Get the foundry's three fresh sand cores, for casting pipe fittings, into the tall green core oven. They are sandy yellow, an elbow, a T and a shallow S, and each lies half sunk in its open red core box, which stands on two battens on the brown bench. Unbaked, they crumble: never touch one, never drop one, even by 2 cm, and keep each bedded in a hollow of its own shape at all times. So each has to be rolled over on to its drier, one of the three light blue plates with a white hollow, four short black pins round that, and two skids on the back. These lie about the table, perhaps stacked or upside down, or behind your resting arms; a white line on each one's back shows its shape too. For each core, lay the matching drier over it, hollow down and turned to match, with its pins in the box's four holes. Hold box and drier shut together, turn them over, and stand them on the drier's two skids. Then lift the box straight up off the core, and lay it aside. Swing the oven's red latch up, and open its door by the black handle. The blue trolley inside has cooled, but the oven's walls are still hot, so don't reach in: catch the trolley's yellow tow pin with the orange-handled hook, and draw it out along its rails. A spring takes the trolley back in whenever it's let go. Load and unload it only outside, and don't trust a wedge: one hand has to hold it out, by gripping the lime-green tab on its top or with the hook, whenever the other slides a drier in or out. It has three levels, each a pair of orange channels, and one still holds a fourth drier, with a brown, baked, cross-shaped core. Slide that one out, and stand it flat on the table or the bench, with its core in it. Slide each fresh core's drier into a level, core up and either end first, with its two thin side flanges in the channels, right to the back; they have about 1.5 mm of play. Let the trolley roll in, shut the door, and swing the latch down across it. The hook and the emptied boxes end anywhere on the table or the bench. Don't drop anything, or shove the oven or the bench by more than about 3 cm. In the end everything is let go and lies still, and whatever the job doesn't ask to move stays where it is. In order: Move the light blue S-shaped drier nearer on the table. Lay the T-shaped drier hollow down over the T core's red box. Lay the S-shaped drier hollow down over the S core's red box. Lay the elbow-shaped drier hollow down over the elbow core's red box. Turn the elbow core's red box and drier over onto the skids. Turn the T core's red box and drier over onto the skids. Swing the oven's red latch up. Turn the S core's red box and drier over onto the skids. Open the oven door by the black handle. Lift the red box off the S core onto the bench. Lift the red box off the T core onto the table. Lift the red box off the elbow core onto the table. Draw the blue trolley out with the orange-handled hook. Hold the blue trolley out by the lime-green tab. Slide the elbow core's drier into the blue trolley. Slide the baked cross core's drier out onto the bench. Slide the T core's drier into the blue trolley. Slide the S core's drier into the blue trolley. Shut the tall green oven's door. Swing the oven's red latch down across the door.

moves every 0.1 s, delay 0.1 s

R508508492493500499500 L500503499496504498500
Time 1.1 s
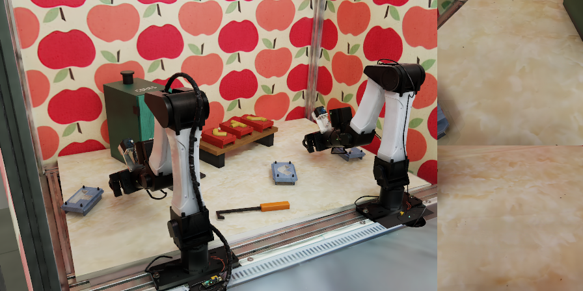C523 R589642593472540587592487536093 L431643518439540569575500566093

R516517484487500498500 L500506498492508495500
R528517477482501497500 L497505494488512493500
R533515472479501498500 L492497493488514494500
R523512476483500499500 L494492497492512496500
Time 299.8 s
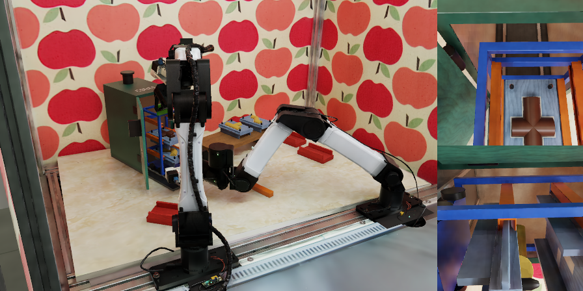C523 R469639546431499573500400499014 L458598549450571550571500570046

R493500505 L503500497
R494500504 L503500497
R494500505499499500490 L503500497
R494499505 L503500497
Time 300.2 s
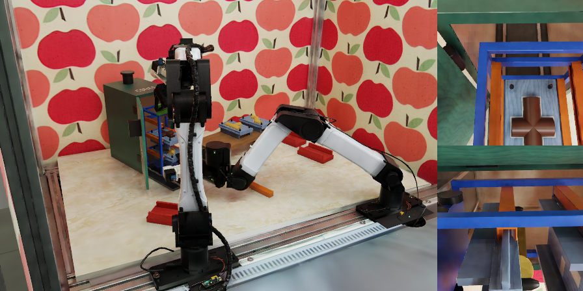C523 R467638548431500572499400499014 L458598549450571550571500570046

R494499505 L503500497
R496499503 L503500497
R497499501 L503500497
L503499497
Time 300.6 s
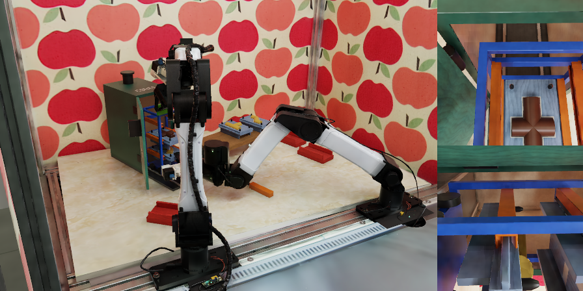C523 R466638550431500572499400499014 L458598549450571550571500570046

L503500497
L503500497
L503500497
L503500497
L503500497
L503500497
L503500497
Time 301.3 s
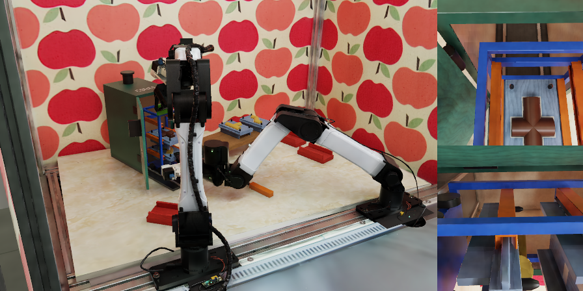C523 R466638550431500572499400499014 L458598549450571550571500570046

R501502499500501501514 L503500497
R502504498500502500500 L503500497
R505492498500504503512 L503500497
R509482498500505504500 L503500497
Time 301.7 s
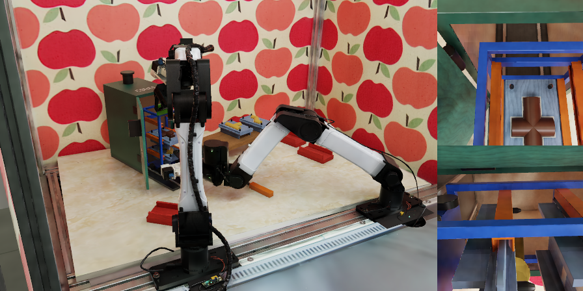C523 R466638550431500572500400499027 L458598549450571550571500570046

R510482498500505504510 L503499497
R510483497500504504509 L503500497
R513483491500503504505 L503500497
R516483486500502505500 L503500497
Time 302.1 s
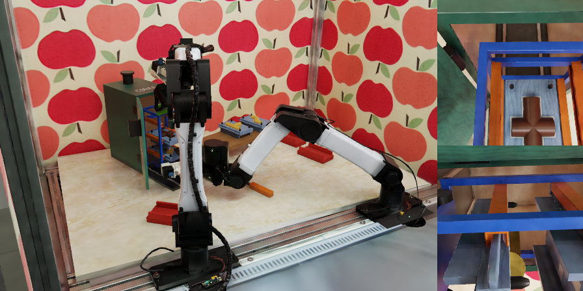C523 R467638550433499574501400499036 L458598549450571550571500570046

R522483481500502504500 L503500497
R526480478500502505500 L503500497
R530478476500503504500 L503500497
R532476475500503503500 L503500497
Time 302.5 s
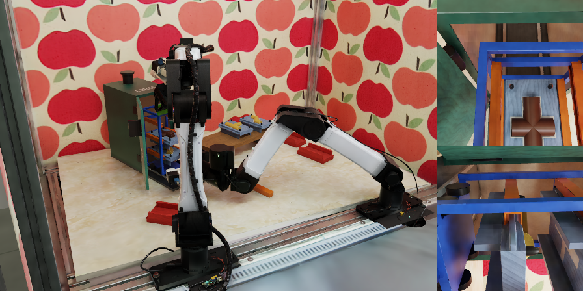C523 R471640545432500573500400499036 L458598549450571550571500570046

R525476483500503504500 L503500497
R516473490500502502500 L503500497
R509472496500501499500 L503500497
R506469499500500498500 L503500497
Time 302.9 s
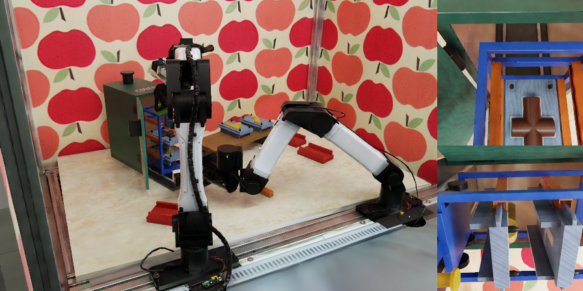C523 R476636538432499573500400499036 L458598549450571550571500570046

R503467500 L503500497
R501473504500499498500 L503500497
R497480506 L503500497
R496484507 L503500497
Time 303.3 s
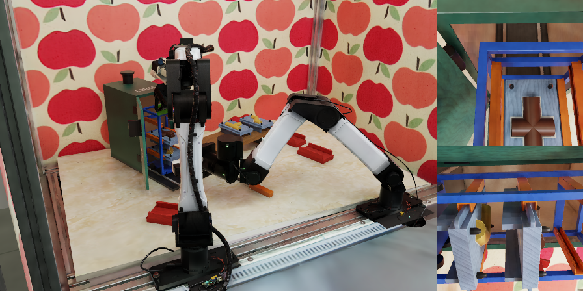C523 R475629538431500573500400499036 L458598549450571550571500570046

R496484509500500500500 L503500497
R497485507 L503500497
R498487504 L503500497
R500490502 L503500497
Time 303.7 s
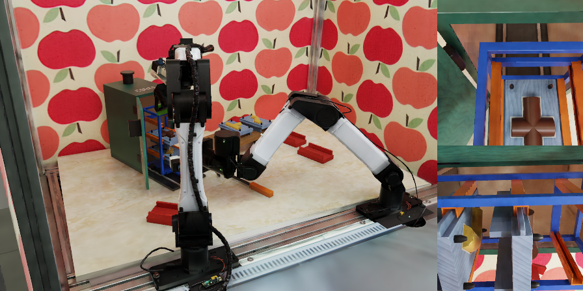C523 R474627541431500572500400499036 L458598549450571550571500570046

R502494500 L503500497
R503495500 L503500497
R503494500 L503500497
R503494500 L503500497
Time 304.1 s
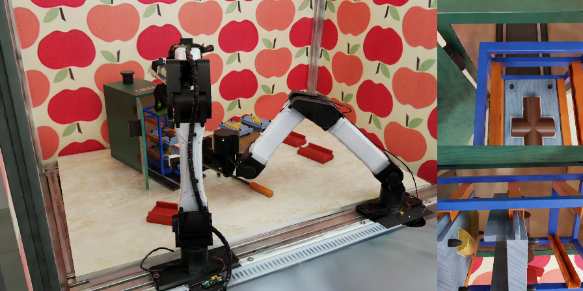C523 R473626541431500572500400499036 L458598549450571550571500570046

R503494500 L503500497
R503493500 L503500497
R503492500 L503500497
R503495500 L503500497
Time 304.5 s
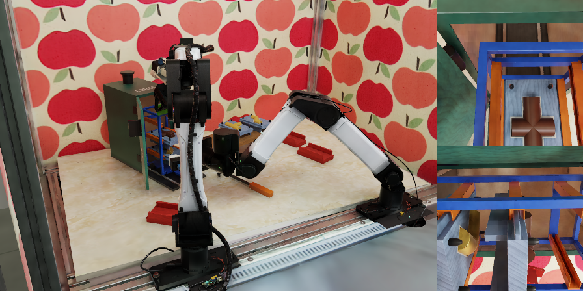C523 R473626541431500572499400500036 L458598549450571550571500570046

R502500500 L503500497
R502505500 L503500497
R501505500 L503500497
R500504500 L503500497
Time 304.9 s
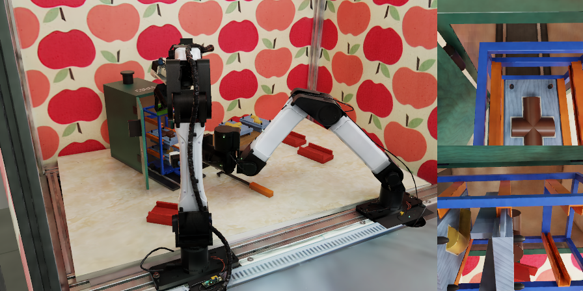C523 R474624541431500572500400499036 L458598549450571550571500570046

R500502501 L503500497
R500502501 L503500497
R500502500 L503500497
L503500497
L503500497
L503500497
L503500497
L503500497
L503500497
L503500497
L503500497
L503500497
R497503503 L503500497
R494504506 L503500497
R493504507 L503500497
R491504508 L503500497
R490507507 L503500497
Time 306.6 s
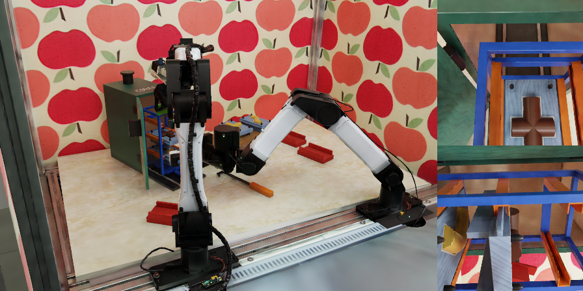C523 R473624542431499573500400499036 L458598549450571550571500570046

R491509505 L503500497
R491510504500499499500 L503500497
R490509505 L503500497
R491508503 L503500497
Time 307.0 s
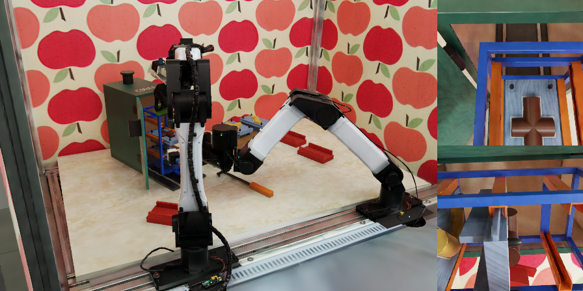C523 R472623544432499573501400499036 L458598549450571550571500570046

R493507502 L503500497
R494507501 L503500497
R494507500 L503500497
R494507500 L503500497
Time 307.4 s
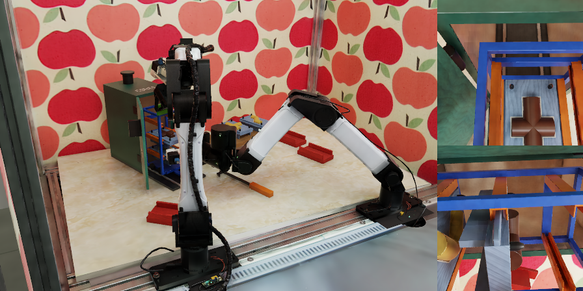C523 R471623545432498574502400499036 L458598549450571550571500570046

R496507500 L503500497
R498505500 L503500497
R499502500 L503500497
L503500497
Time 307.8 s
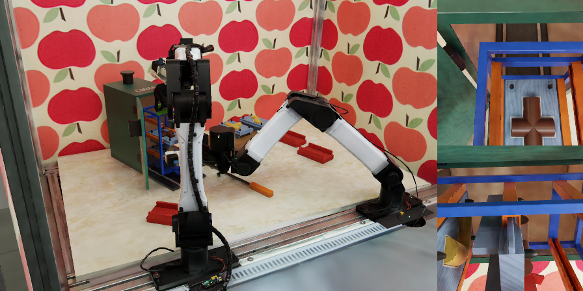C523 R470625545431499573500400499036 L458598549450571550571500570046

L503500497
L503500497
L503500497
L503500497
R499500501 L503500497
R497500503 L503500497
R496500504 L503500497
R496500504500501499500 L503499497
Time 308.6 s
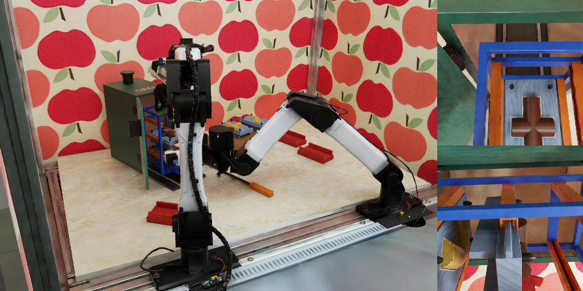C523 R469625546431499573501400499036 L458598549450571550571500570046

R495502505 L503500497
R494502505 L503500497
R494502506 L503500497
R495502506 L503500497
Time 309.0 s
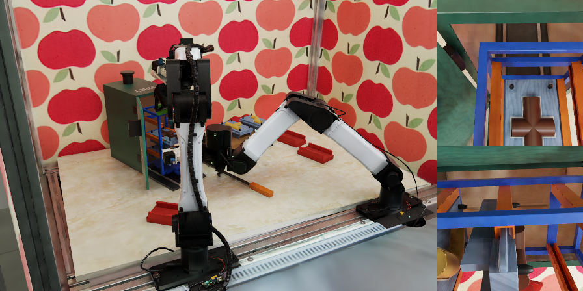C523 R468624548432499573501400499036 L458598549450571550571500570046

R495502506 L503500497
R497501503 L503500497
R498502501 L503500497
R499502499 L503500497
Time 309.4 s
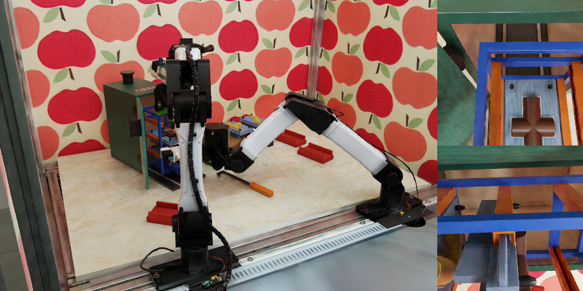C523 R466624550432499573501400499036 L458598549450571550571500570046

R499502498 L503500497
R499501499 L503500497
L503500497
L503500497
L503500497
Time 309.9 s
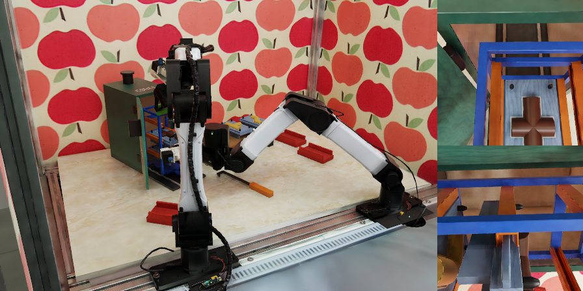C523 R466625550432500573500400499036 L458598549450571550571500570046

L503500497
R500498499500500502469 L503500497
R500495499500500503469 L503500497
R500495499500500503486 L503500497
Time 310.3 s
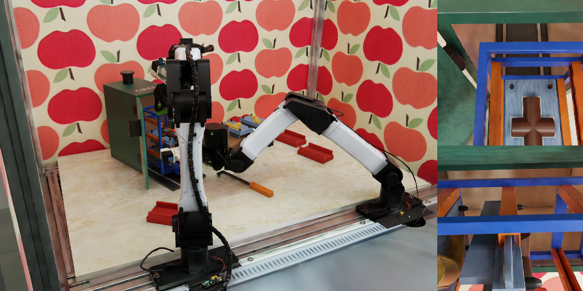C523 R466625550432499573500400500017 L458598549450571550571500570046

R501497499500500502493 L503500497
R501496499500500502493 L503500497
R501496499500500502493 L503500497
R506486495501501504490 L503500497
R511476491501501506490 L503500497
R516476489501502506490 L503500497
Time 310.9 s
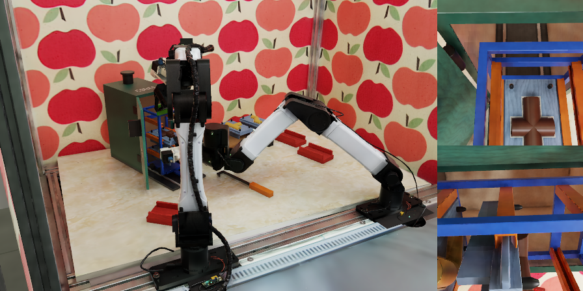C523 R466625550432499573501400499014 L458598549450571550571500570046

R519476487501502505490 L503500497
R522475484500502505490 L503500497
R523474482500502506490 L503500497
R527472480500503508490 L503500497
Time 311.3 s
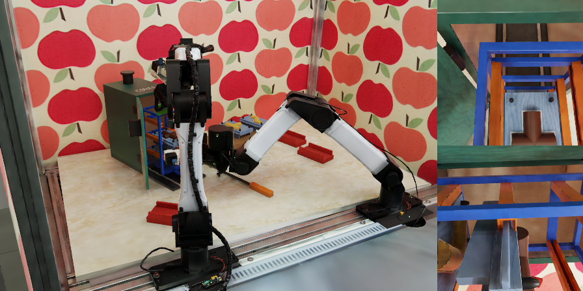C523 R469625547431499573501400499014 L458598549450571550571500570046

R530468477500503509490 L503500497
R533467475500503509490 L503500497
R534466475499503509490 L503500497
R534465475499503509490 L503500497
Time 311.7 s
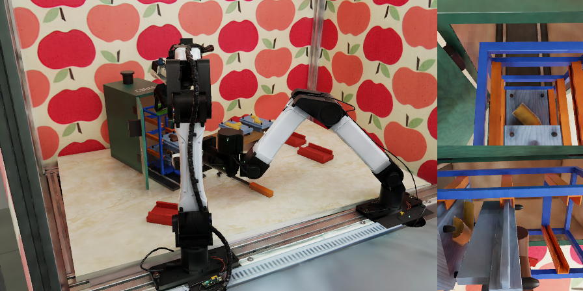C523 R477625538432499573500400499014 L458598549450571550571500570046

R535464475499502510490 L503500497
R539464477499502511490 L503500497
R543465479499501511490 L503500497
R545466497499501511490 L503500497
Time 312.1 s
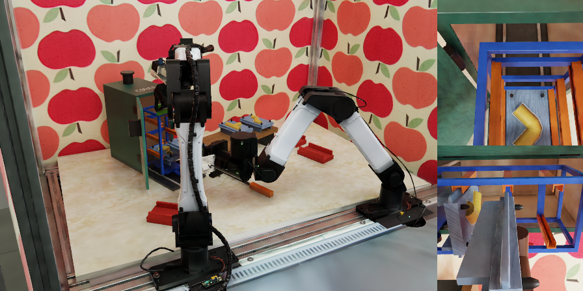C523 R486624529431500572499400499014 L458598549450571550571500570046

R546468513499501511490 L503500497
R533468516499501512490 L503500497
R527470520500501511490 L503500497
R522473518500500510490 L503500497
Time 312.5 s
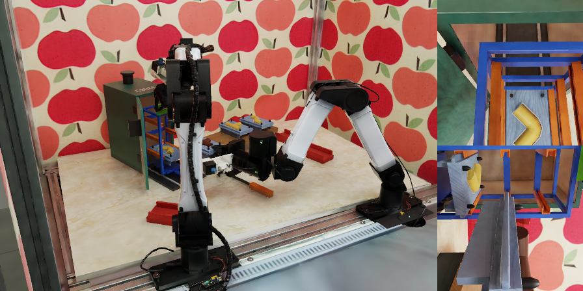C523 R497623530431500573499400500014 L458598549450571550571500570046

R519475514500499509490 L503500497
R515474511500499509490 L503500497
R512472511500498510490 L503500497
R513472512501498510490 L503500497
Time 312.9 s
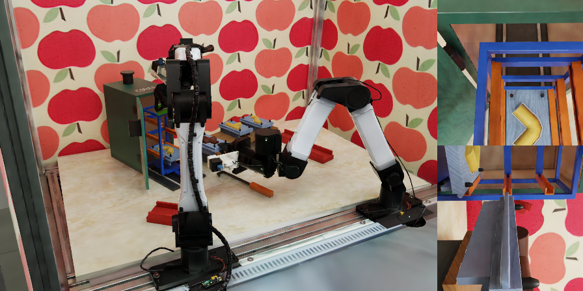C523 R502624535431501573498400500014 L458598549450571550571500570046

R517472523501498510490 L503500497
R520472533501497510490 L503500497
R517471525501497510490 L503500497
R516470526502498510490 L503500497
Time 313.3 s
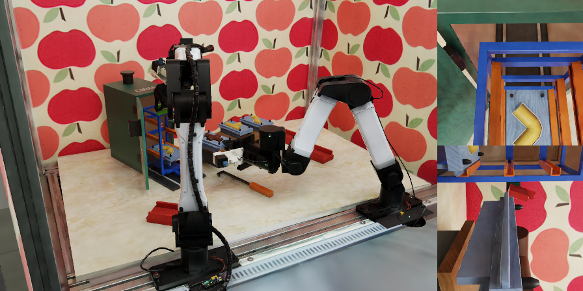C523 R505625542431501572498400500014 L458598549450571550571500570046

R514470527502497510490 L503500497
R512471521503497510490 L503500497
R511476524503499509490 L503500497
R507480521503499509490 L503499497
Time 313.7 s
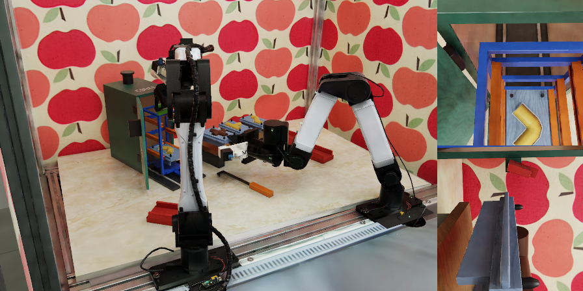C523 R510624554431501573498400500014 L458598549450571550571500570046

R504482515503499508490 L503500497
R502484510502498507490 L503500497
R501489513502498505490 L503500497
R499491517502498504490 L503500497
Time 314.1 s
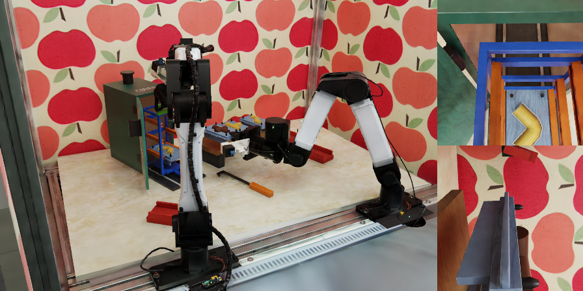C523 R511624559431500573499400500014 L458598549450571550571500570046

R495494526501498503490 L503500497
R491495531501499503490 L503500497
R492493521501498503490 L503499497
R493499515501498503490 L503500497
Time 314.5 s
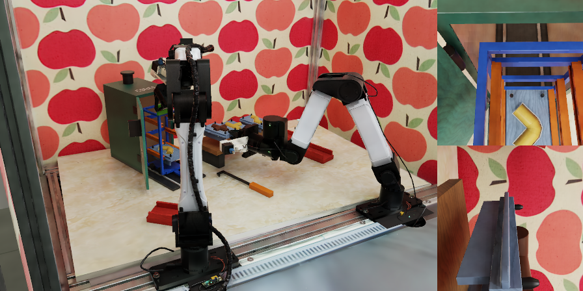C523 R510626568431501573499400501014 L458598549450571550571500570046

R494503510501498503490 L503500497
R494502509502499503490 L503500497
R496500507502499504490 L503499497
R499494507503500506490 L503500497
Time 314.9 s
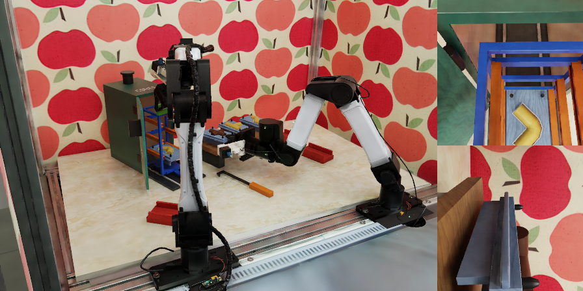C523 R508632571430505571496400502014 L458598549450571550571500570046

R499492506503501507490 L503500497
R500493504503501506490 L503500497
R501495503503501505490 L503500497
R502497502502501503490 L503500497
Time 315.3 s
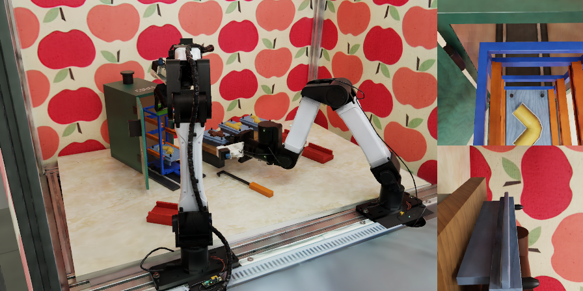C523 R507633573430503571498400502014 L458598549450571550571500570046

R502499502502501502490 L503500497
R502502502 L503500497
R502502502 L503500497
R502502502 L503500497
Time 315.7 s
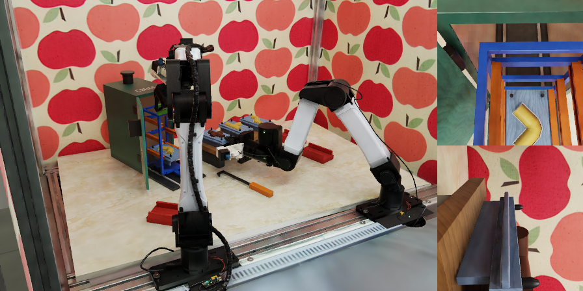C523 R507634573430501571500400501014 L458598549450571550571500570046

R503501502 L503500497
R503501502 L503500497
R503501502 L503500497
R503501502 L503500497
R503501502 L503500497
R503501502 L503500497
R503501502 L503500497
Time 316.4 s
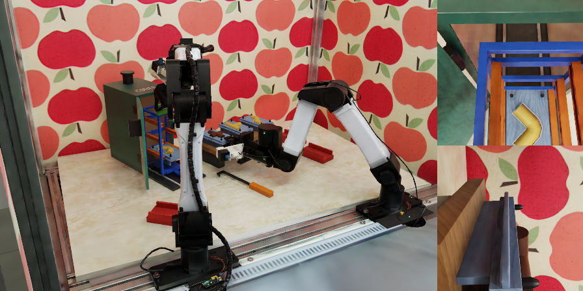C523 R507634573430500571500400500014 L458598549450571550571500570046

R502501501 L503500497
R502501501 L503500497
R502501501 L503500497
L503499497
R501496498500500500514 L503500497
R501492497500499500500 L503500497
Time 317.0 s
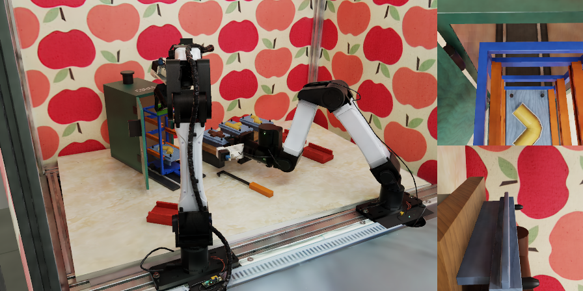C523 R507634573430500572500400500014 L458598549450571550571500570046

R501490496500500500514 L503500497
R501487496 L503500497
R501482494501500503508 L503500497
R501478492501500505506 L503500497
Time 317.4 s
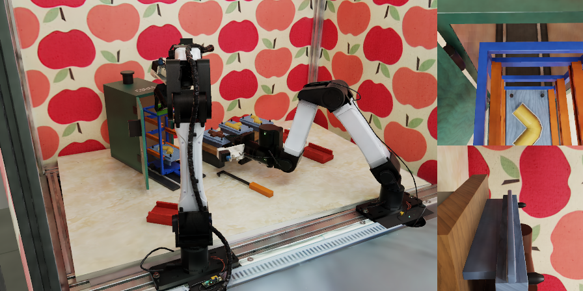C523 R508635573430500572500400500031 L458598549450571550571500570046

R507479487501500505500 L503500497
R512480484501500505500 L503500497
R517480478501500505500 L503500497
R518479474502500506500 L503500497
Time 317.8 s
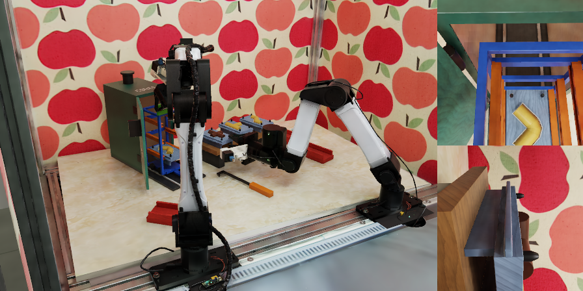C523 R511635571431501573499400500035 L458598549450571550571500570046

R522477479502500506500 L503500497
R526475486502500507500 L503500497
R528475502502499506500 L503500497
R526476513502498506500 L503500497
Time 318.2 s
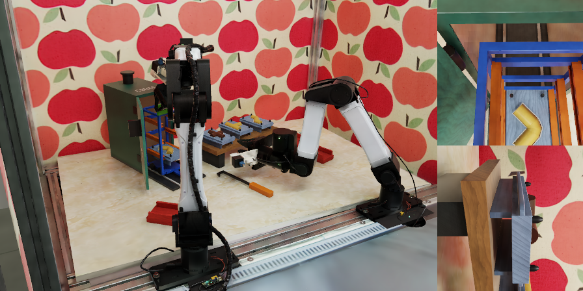C523 R519636565431503572497400501035 L458598549450571550571500570046

R526481525502499505500 L503500497
R522486524501499504500 L503500497
R511486512501497504500 L503500497
R506486508501496504500 L503500497
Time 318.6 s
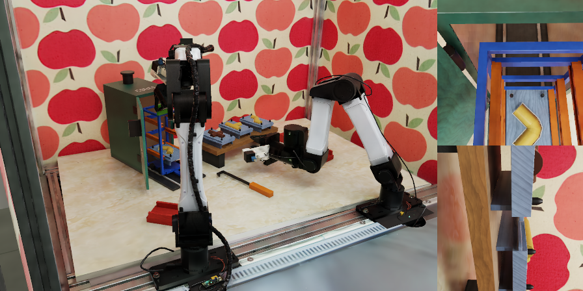C523 R530637575435504576496400502035 L458598549450571550571500570046

R504486508501496503500 L503500497
R505488508501497503500 L503500497
R503488510501498503500 L503500497
R499488507501498503500 L503500497
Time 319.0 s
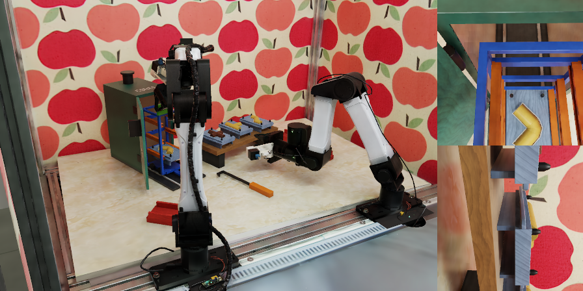C523 R534637579435504576496400502035 L458598549450571550571500570046

R496488506501497503500 L503500497
R494488505502497503500 L503500497
R491488505502497503500 L503500497
R489489505502497503500 L503500497
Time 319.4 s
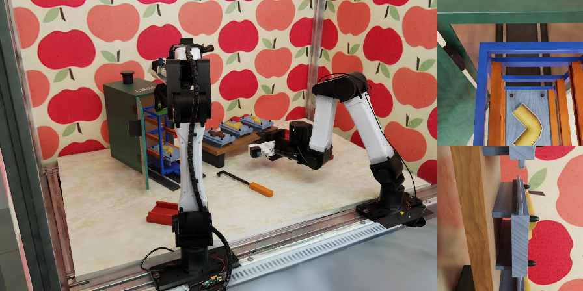C523 R535636582436504577497400502035 L458598549450571550571500570046

R488491505501497503500 L503500497
R489494504 L503500497
R491497501 L503500497
R492498499 L503500497
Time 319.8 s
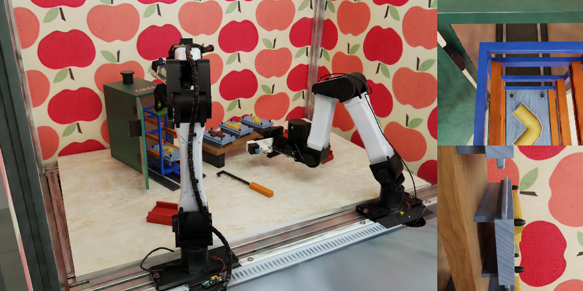C523 R534634585436500577500400500035 L458598549450571550571500570046

R493499498 L503500497
R493499498 L503500497
R493499498 L503500497
R493499498 L503500497
R494499498 L503500497
